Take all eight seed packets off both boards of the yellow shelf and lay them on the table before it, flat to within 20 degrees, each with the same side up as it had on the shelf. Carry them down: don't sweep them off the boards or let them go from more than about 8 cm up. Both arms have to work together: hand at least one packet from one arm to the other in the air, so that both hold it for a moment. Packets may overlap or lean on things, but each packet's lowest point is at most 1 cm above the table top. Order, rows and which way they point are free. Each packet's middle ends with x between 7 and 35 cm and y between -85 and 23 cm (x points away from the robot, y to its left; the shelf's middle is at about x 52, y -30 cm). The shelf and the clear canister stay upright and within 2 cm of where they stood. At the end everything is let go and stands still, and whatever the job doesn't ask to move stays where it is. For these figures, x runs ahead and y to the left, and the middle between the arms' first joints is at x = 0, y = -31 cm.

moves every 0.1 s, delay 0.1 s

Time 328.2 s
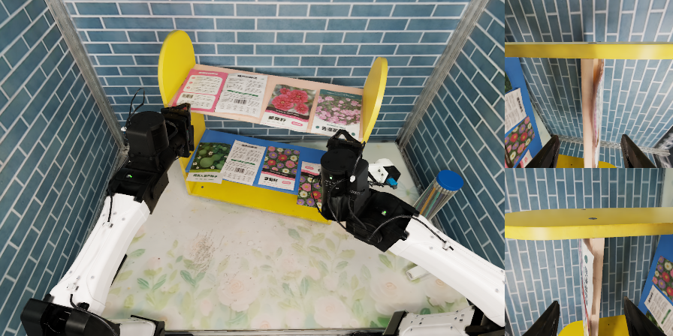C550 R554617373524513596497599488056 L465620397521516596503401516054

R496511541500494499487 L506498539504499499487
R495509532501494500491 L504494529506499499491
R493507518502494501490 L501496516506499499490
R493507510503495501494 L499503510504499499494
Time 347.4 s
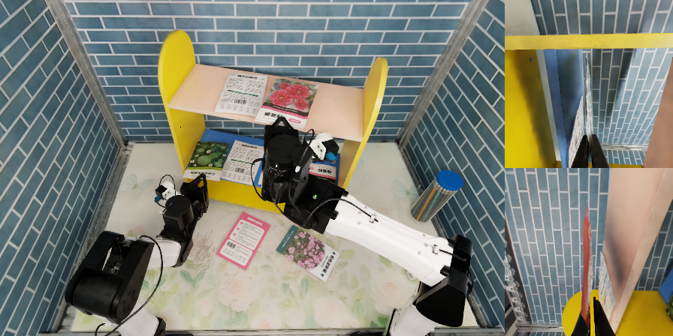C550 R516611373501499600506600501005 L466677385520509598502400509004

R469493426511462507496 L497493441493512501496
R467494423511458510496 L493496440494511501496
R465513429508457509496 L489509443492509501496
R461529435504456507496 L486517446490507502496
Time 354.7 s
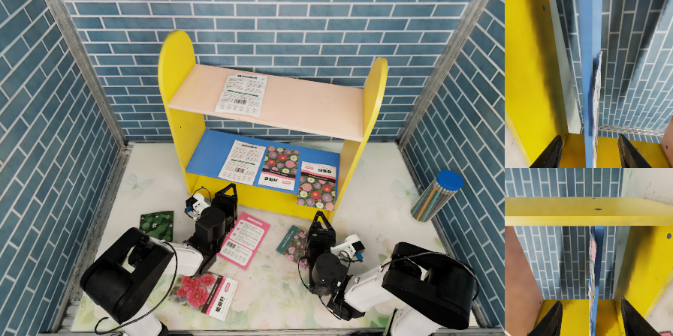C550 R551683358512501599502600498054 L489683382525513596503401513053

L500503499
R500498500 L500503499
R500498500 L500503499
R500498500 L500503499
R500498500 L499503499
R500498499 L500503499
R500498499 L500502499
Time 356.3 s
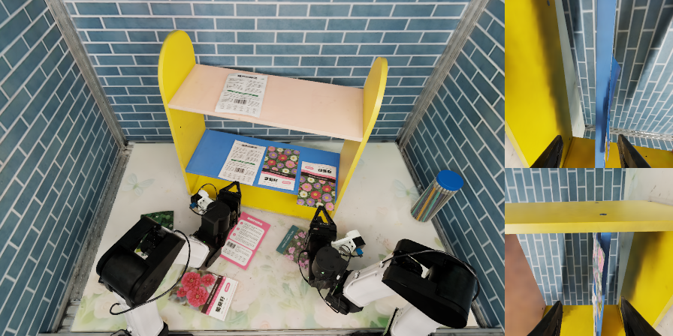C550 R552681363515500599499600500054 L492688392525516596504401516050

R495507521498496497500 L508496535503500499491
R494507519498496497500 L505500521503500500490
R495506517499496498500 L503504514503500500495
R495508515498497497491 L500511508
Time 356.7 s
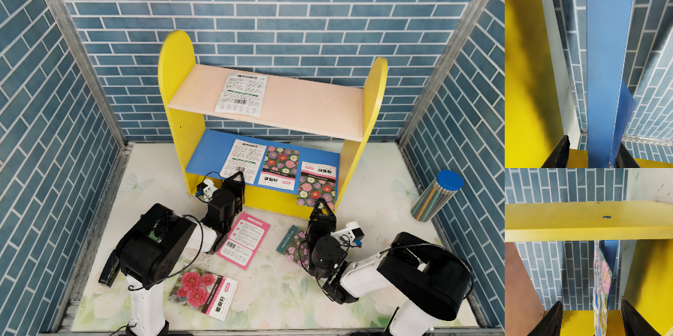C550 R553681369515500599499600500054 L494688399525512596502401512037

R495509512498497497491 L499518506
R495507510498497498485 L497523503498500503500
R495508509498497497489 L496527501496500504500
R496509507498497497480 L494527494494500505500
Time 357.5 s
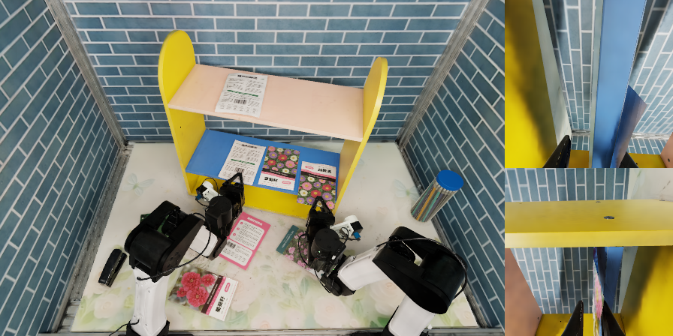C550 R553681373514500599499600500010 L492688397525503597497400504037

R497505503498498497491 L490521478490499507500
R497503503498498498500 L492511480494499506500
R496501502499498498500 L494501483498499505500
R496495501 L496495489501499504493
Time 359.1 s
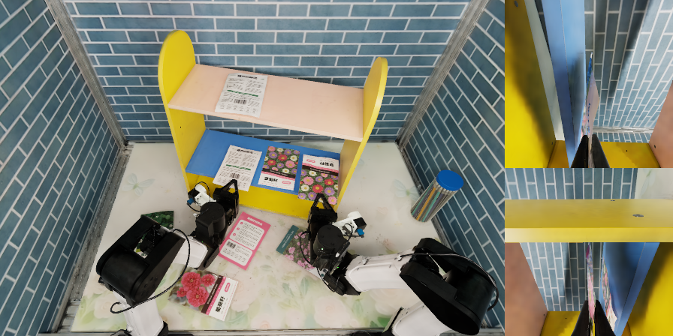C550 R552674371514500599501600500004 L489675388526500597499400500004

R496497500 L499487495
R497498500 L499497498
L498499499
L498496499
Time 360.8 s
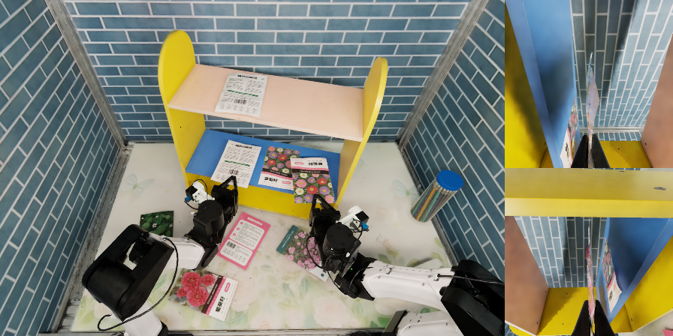C550 R549667366487507599503600494004 L489673387525500597500400500004

R502527455475464491497
R505532450474465490497
R511535445474469489497
R515532441475471489497
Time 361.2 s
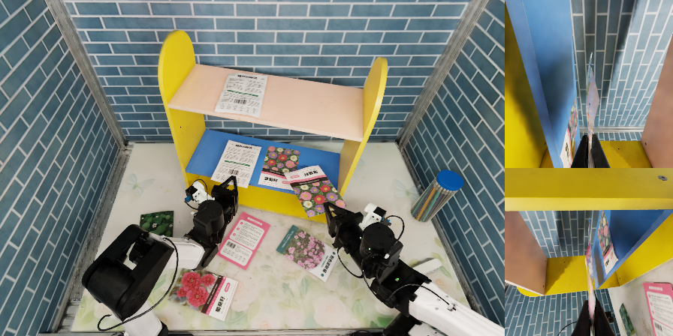C550 R554665353460520589510598482004 L489673387525500597500400500004

R519527439477475490497 L507499492500504500496
R522521438478479491497 L513499485500508500496
R525522441480485491497 L526498466500515500496
R527523446481491492497 L538498452499522501496
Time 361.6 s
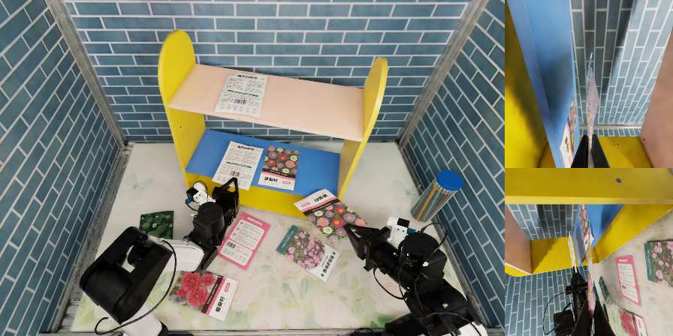C550 R566665338450535580520594472004 L492672382529500596500400500004

R530525463485500493497 L548500440498528501496
R531522477490506494497 L552501436498532501496
R538527501490508492497 L552509435496533503496
R548530521490510491497 L553515435494534505496
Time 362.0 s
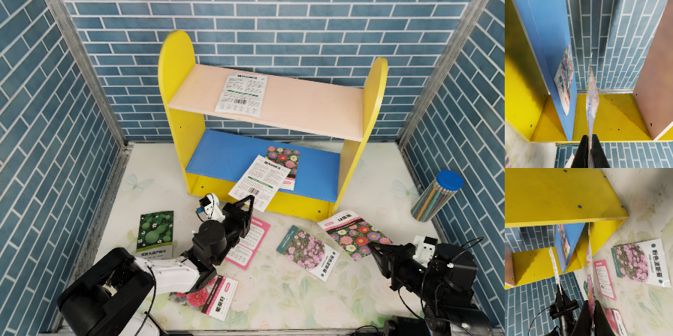C550 R580671331465548581523588458004 L507670362557500582500400500004

R548536535486506491497 L553522436492535508496
R545538541485501491497 L552528436490535510496
R533534537489498493497 L549536437489534514496
R528528531493499493497 L548541437489534517496
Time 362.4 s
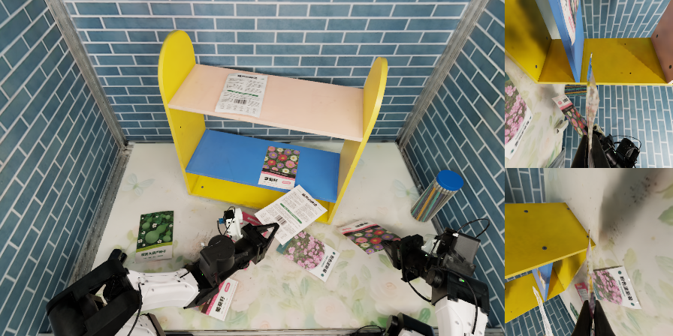C550 R594688341471569566523572435004 L525678338584513553511401507004

R520515522499500494497 L547543440491533518496
R513507515503500495497 L547544444492533519496
R509507510504500496514 L544545449494530518496
R506512507503499497509 L540544452496528517496
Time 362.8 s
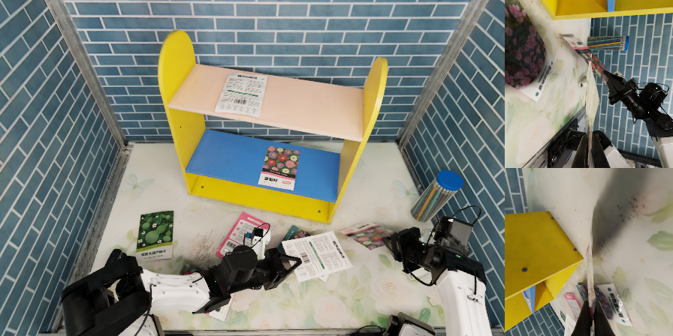C550 R597690345474570567527572436011 L539690321592532523532405508004

R508530496501499497529 L531539464498522512496
R511545486499499497520 L523534475499516508496
R513558477496500498527 L513525488499509504496
R511561476494499498516 L510515495500505501496
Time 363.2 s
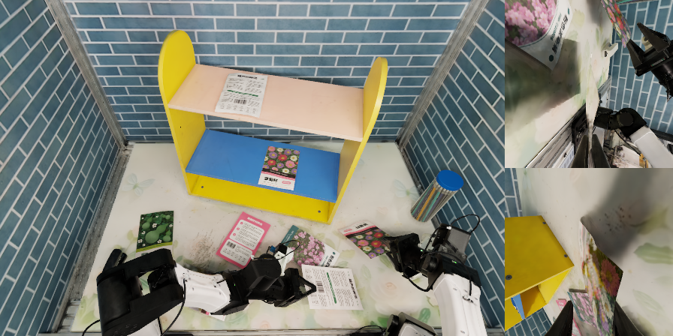C550 R600702341477573565528569433042 L544701312590543508543410505004

R505542484496499500508 L509508499501503498514
R500522493498499501500 L509508500501503497508
R499505500 L504514500501502499528
R499502501 L499519499500502502520
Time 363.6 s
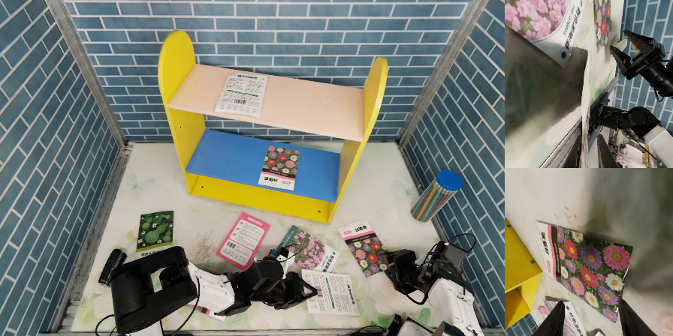C550 R602711337477576561528565429050 L545705312590543507543410504022

R499503500 L496521499500501504527
R499504499 L493524499499501507516
R498504499 L495520499499501506508
R498504499 L496516500499501505500
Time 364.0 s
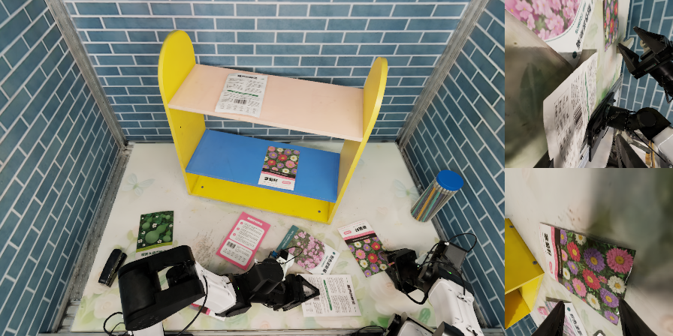C550 R602711337478576561528565430050 L544708312589545507545411503048

R497504498 L497515500498501504500
R497504498 L497514500498500504500
R498502499 L497514499498501503500
L498513499498501503500
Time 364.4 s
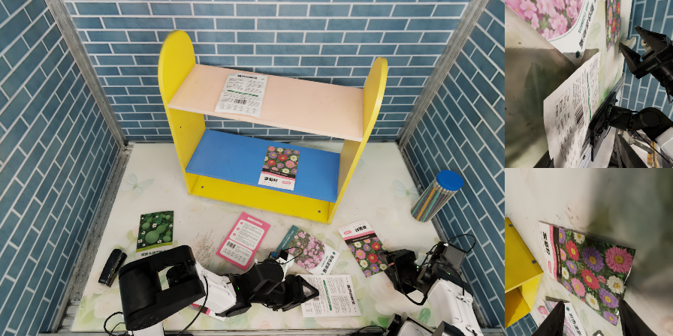C550 R601712337476575561528566430050 L544709312588546506546411503048

L498511499499501503500
L499505499
hold
hold
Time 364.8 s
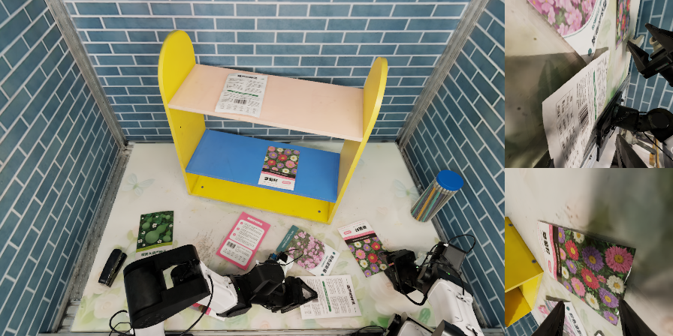C550 R601712337476575561528566430050 L543711311587549505548413503048

hold
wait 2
R499503491496499500500 L491506499499500505500
R499506482492497500500 L482511497498500509500
R501496478492498500500 L471503498497498511500
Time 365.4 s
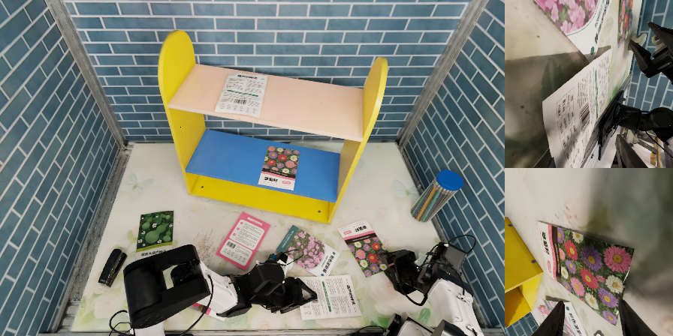C550 R601713335476576560527564429050 L542714310585552504552415503048

R503484479495498500500 L463489501498497510500
R490463508509496503500 L468460517499489501500
R473450534521493506500 L476441531501482492500
R456454546522492508500 L479435543502476489500
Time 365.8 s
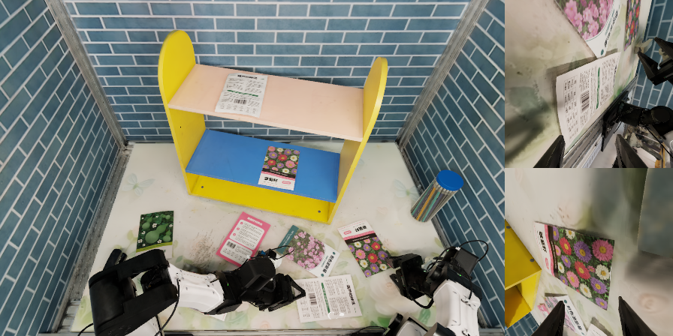C550 R600707335474574562528567431050 L534703314585553510552415507048

R454459550518495508500 L477438549502472489500
R457468547512501506500 L474442554501469492500
R461475545506507503500 L474438557502467493500
R463475546506514502500 L472432558503465493500
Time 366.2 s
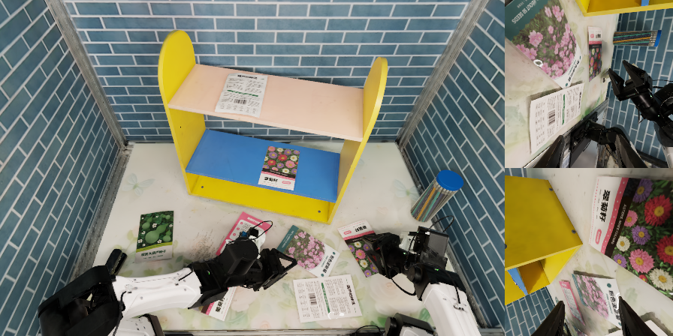C550 R581698347460563566532577445050 L527685329583543534540410517048

R465470550508520501500 L468430558504464493500
R462463554514527503505 L463432557504464494505
R459458557518532505505 L460433556505464494505
R456456555523536508500 L457433554506464494500
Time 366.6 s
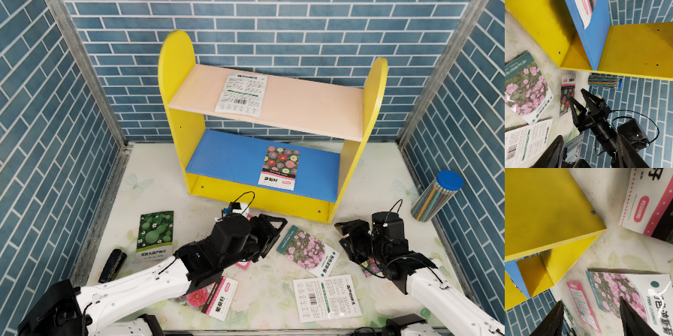C550 R562696356465563569528577443054 L520664347570535562527406522053

R456456553526539509500 L454432551507464494500
R457456545530540510500 L452430550507464494500
R458455539533541510500 L451431549508463495500
R460456531535542509500 L451435549507464496500
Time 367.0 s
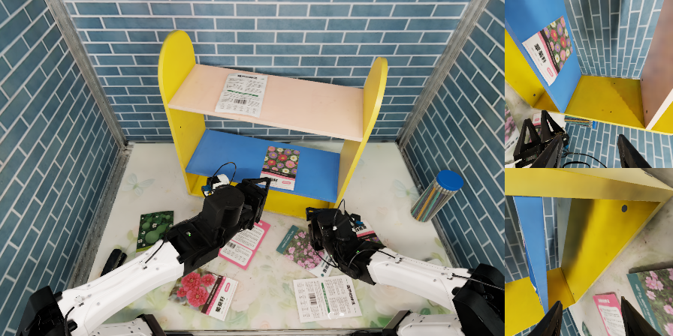C550 R542693367483549585514587453054 L509641363548525584514403520053

R462459524536542507500 L451439548507465497500
R464466518533540505500 L455446544507469497500
R466473513530538503500 L461451540507473497500
R480480512522528502500 L473467529505482497505
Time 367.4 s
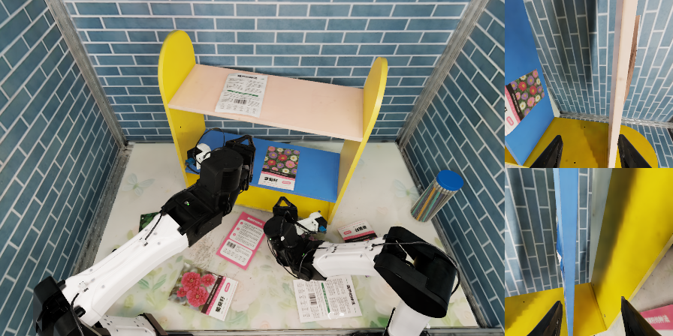C550 R523689375509523597503597477054 L498624379522517596506401516053

R492486510514519501500 L483478520503489497505
R505488505508513500500 L489488509501493498500
R506489502505509500500 L492490504501495498500
R505492501503507499500 L492489501502496497500
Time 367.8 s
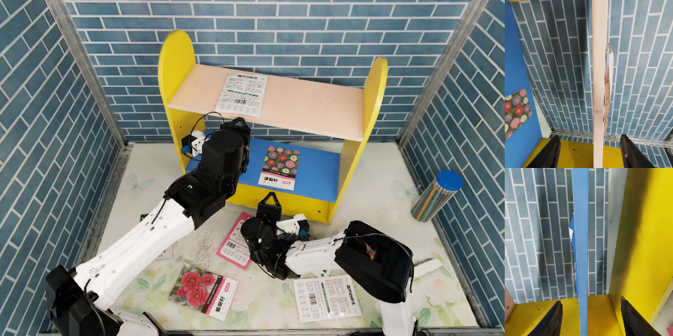C550 R519686377520513597498599487054 L496621384515516598505401515057

R505496500502506498500 L492489500502497497500
R504497500502505498500 L492489500502497497500
R504497500502505498500 L493489499502497497500
R503498500501504498500 L494490499502497497500
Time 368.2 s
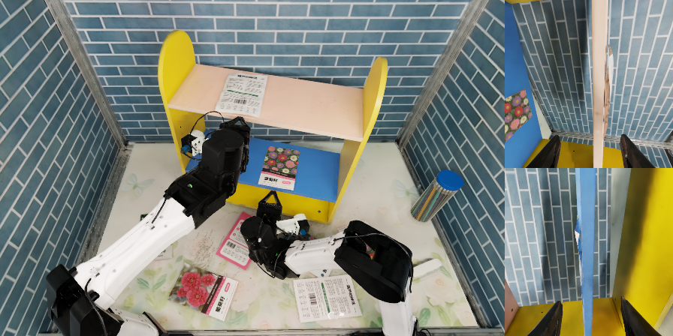C550 R519685377523511597499599489054 L495621384514515598505401515057

R502498500 L495492499502498498500
L497494499
L498495499
R500502499 L498496498
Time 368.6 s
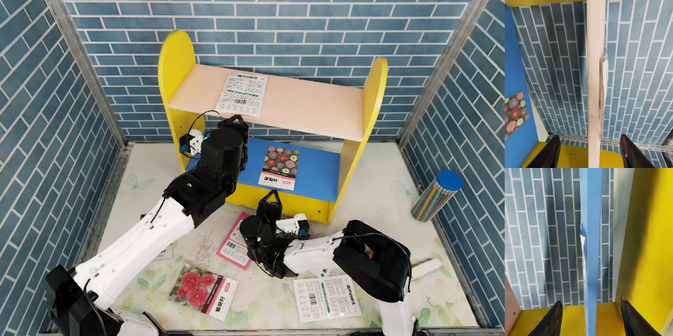C550 R520684377525510596499599490054 L494620384512514598503401514057

R499502499 L499496499
R499503499 L499497499
R499502500 L499497498
L499497499
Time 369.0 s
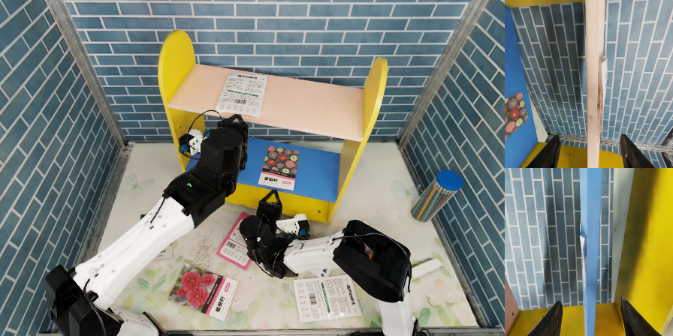C550 R520685377526510596500599489054 L494619384512514598503401514057

L499497499
L500499499
hold
hold
